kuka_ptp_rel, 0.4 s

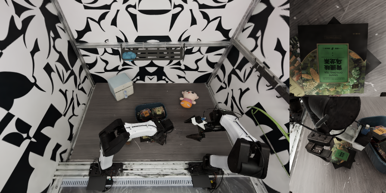R joints -13 75 48 -81 -66 -110, 183 -189 185, 7 91 -40, 100 -8 0, 86. L joints -63 108 73 -49 -9 -32, 188 -1 44, 18 0 -98, -49 -87 -9, 87. Camera -124 71 883, 63 -1 -78, -1 -100 0

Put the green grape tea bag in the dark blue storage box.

R: GRIP(87.8)
L: PTP_REL {A1 0.87, A2 0.27, A3 -0.74, A4 1.25, A5 0.13, A6 0.95}
L: GRIP(87.8)
